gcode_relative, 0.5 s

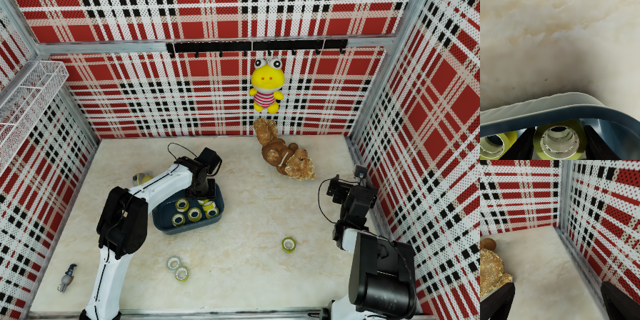R 414 -433 151, 91 -34 -24, -34 -94 4, 86. L 438 74 37, 25 2 -97, 4 -100 -1, 47. Camera -101 -70 904, 63 1 -78, -1 -100 -1

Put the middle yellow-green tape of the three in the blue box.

T2 G91 G1 X0.2 Y-0.1 Z-0.8 A0.0 B0.0 C0.0 S27.3
